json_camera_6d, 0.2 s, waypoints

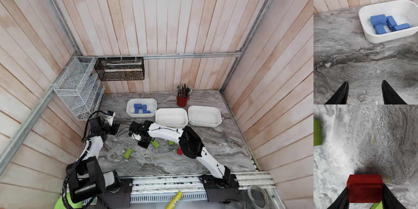R -81 271 900, -11 59 80, 36 -73 58, 47. L -284 135 893, 21 -18 96, 97 18 -18, 51. Camera 897, -2 -63 -78
{"right": {"position": [-0.081, 0.271, 0.900], "rotation": [-0.924, -0.357, 0.134, 0.365, -0.727, 0.581], "gripper": 0.047}, "left": {"position": [-0.284, 0.135, 0.893], "rotation": [0.144, -0.966, -0.214, 0.966, 0.184, -0.179], "gripper": 0.051}}

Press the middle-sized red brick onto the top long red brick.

{"right": {"position": [-0.074, 0.244, 0.869], "rotation": [-0.928, -0.351, 0.122, 0.353, -0.730, 0.585], "gripper": 0.001}, "left": {"position": [-0.284, 0.135, 0.893], "rotation": [0.144, -0.966, -0.214, 0.967, 0.184, -0.179], "gripper": 0.052}}
